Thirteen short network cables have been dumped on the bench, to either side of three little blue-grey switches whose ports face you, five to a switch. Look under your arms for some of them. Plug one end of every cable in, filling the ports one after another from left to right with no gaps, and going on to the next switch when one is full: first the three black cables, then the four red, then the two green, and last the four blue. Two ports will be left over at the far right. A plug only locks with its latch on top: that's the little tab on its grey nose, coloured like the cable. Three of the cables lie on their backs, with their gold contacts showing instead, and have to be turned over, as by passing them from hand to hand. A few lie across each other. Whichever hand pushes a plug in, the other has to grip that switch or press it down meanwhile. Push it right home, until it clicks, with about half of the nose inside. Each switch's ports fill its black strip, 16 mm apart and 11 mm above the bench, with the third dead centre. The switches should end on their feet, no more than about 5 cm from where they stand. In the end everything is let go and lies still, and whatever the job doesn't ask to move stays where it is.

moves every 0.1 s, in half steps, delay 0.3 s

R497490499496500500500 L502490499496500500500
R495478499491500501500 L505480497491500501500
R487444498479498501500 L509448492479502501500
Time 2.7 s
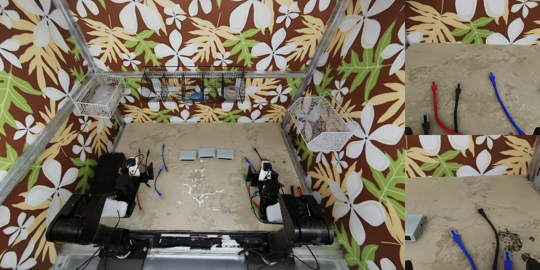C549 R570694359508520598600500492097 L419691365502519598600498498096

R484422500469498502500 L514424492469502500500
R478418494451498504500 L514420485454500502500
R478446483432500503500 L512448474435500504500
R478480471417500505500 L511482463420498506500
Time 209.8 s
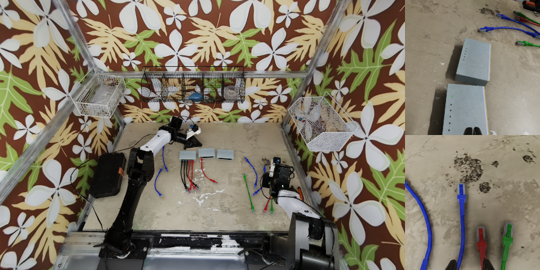C549 R586706350518574565597497477024 L496700398589544492501479402000

R490530471493490509500 L502548499490496511500
R490530476493490509500 L501548497490496511500
R488528479495490508500 L500542496489496509500
R483528480495490510500 L498526497492496507500
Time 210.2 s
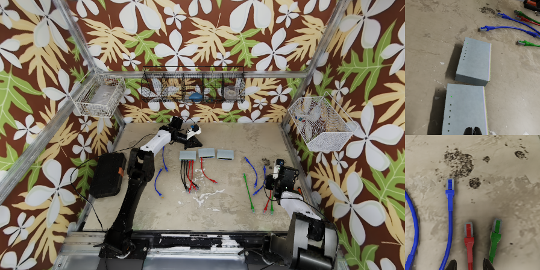C549 R589707348517575564597496478024 L496700399589545492502479402000

R480532479495490510500 L499512498
R477534481495490510500 L499506498
R477532481493490509500 L499504498
R477528481493492509500
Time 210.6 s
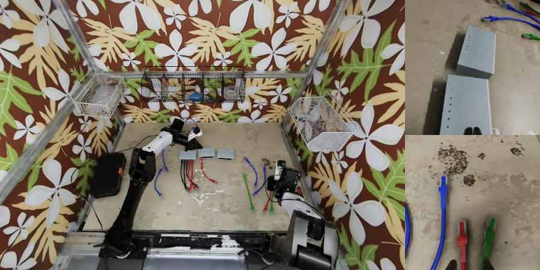C549 R591708347518575564598496478024 L497705398587548492504475403000

R478520483495492508500
R477520481495492510500
R476522479493492509500
R476522479493492509500
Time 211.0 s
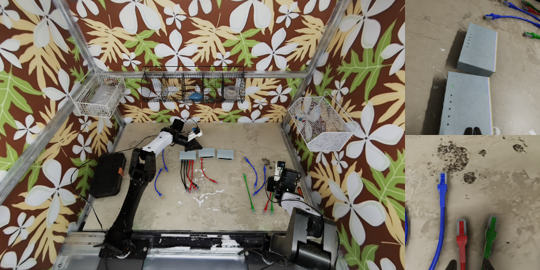C549 R591710347517575564598496479024 L496706398587549492505474404000

R480518482493492509500 L500496500
R484510489497494507500 L500496500
R491504493 L500496500
R496502493 L501492502
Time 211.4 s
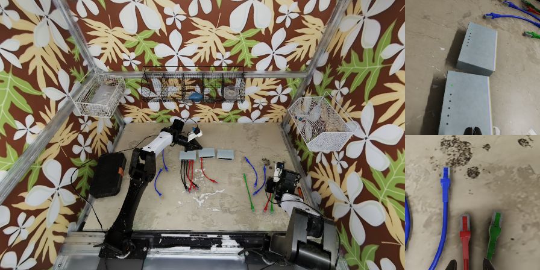C549 R589712346515576564598498480024 L496706398587549491505474404000

L501492502
L501492502
L501492502
L501492502
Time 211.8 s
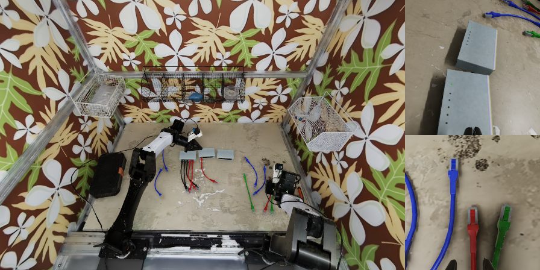C549 R588713345511577563598500483024 L496707398587549491505473404000

L501494502
L501492502
L501494502
R504502502 L501494502
R504504502 L501494502
R507514508 L501494502
R507526512 L501494502
R505524513 L501494502
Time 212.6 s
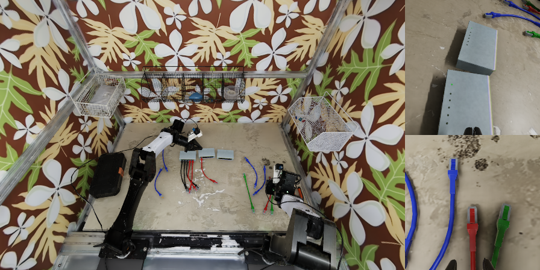C549 R588712345511577563598500482024 L496707398587549491505474404000

R503522517 L500496500
R503514521505498497500
R503516521
R501516518
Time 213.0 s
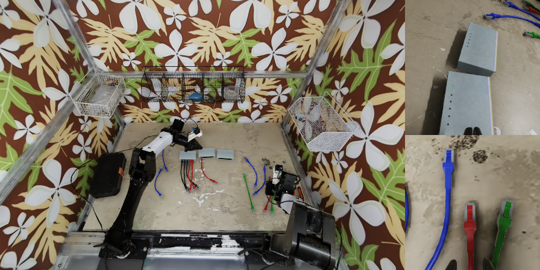C549 R588716345511578561598500482024 L496706398587549492505474404000

R501514518
R503512517
R503514517
R501512513
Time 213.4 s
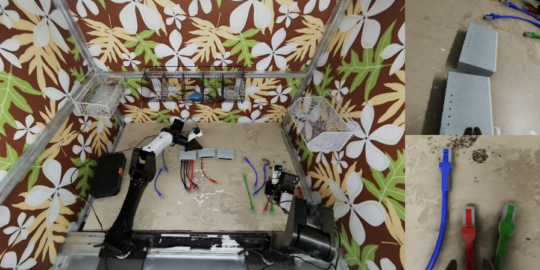C549 R589719346511578562598500482024 L496706398587549492505474404000

R500506512
R499502510
R499502510
R498504508
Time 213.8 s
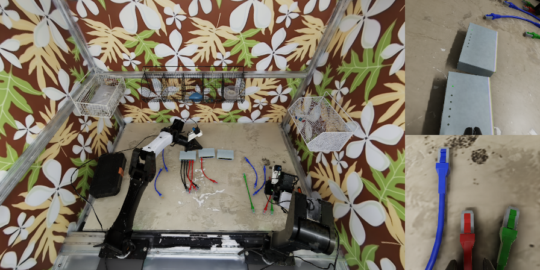C549 R589720347511577562598500482024 L496706398587549492505474404000

R500504507
R499504505
R500500504
hold
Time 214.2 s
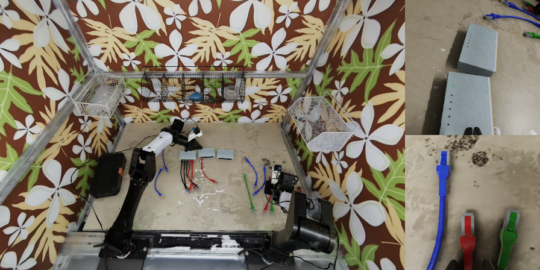C549 R589720348511577563598500483024 L496706398587549492505474404000

hold
hold
hold
hold
